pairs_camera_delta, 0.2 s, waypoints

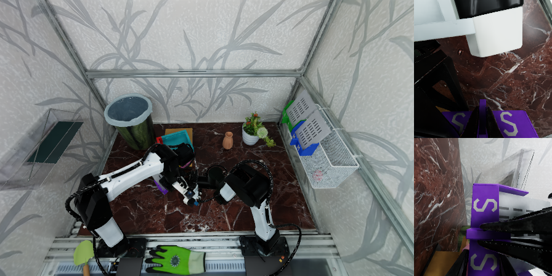R -131 198 821, -100 -7 7, 0 -63 -77, 32. L -143 218 792, -1 63 78, -66 58 -48, 8. Camera 893, 0 -64 -77

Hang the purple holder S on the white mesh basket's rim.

R: position x=+0 y=+0 z=+0 rotation rx=+0.0 ry=+0.1 rz=+0.0 grip=-14 | L: position x=+2 y=+1 z=-1 rotation rx=-0.5 ry=+0.5 rz=-0.4 grip=-8
